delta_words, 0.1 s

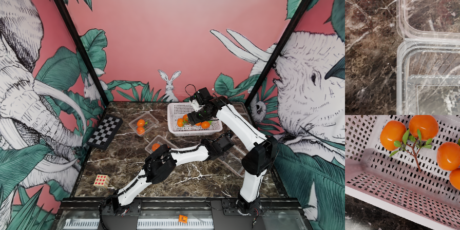R 142 656 520, -19 90 39, 91 1 42, 81. L 302 792 402, 51 73 45, 70 -6 -71, 9. Camera 882, 1 77 64, 100 -1 0

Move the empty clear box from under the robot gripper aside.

R right 5 up 3 near 19 tipnear 2 ccw 3 tipright 1 close 1 L right 32 down 15 away 13 tipnear 1 cw 9 tipright 3 close 9
